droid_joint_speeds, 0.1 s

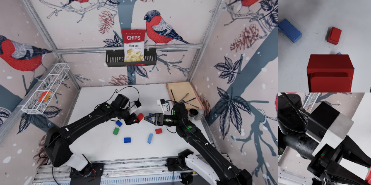R joints 21 48 36 -6 -53 47, 193 -85 277, 23 96 -15, 42 -24 -87, 59. L joints -42 90 74 -40 27 10, 238 -22 193, 6 -67 -74, -89 -37 26, 31. Camera -125 -28 871, 66 -2 -75, -5 -100 -2

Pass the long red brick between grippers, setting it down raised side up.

[0.59, 0.24, 0.44, -1.17, 1.11, 0.47, 0.33, -0.25, 1.07, 0.97, -0.95, -0.77, 0.52, 0.78]
